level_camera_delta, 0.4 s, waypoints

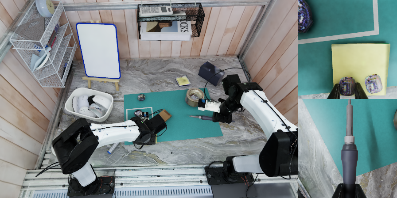R 289 748 391, -20 98 6, 31 0 95, 15. L -37 845 333, 1 96 28, 100 0 -4, 19. Camera 871, -2 83 56, 100 2 0

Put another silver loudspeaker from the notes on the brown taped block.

R500500500500500500485 L524447532505521499489
